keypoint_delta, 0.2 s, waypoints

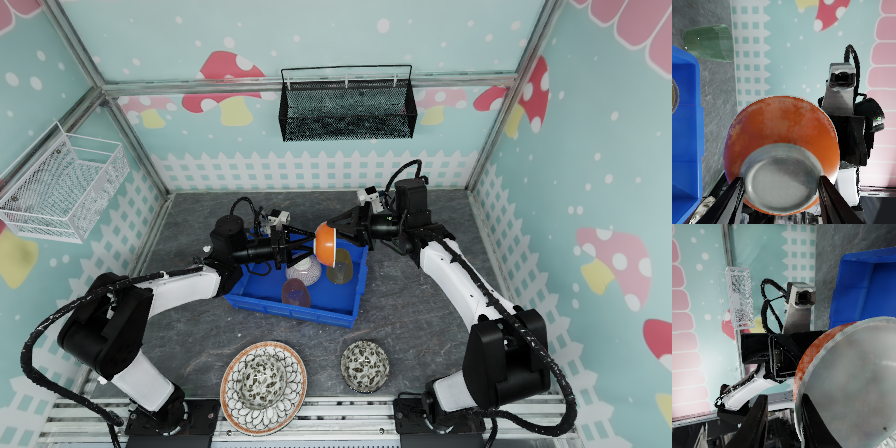R -8 573 460, -96 22 19, 22 97 -3, 23. L -69 637 458, 98 5 19, 5 -100 1, 52. Camera 880, -1 77 63, 100 1 0

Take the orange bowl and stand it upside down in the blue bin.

R520501491503497515506506512 L493495495499525506495494512
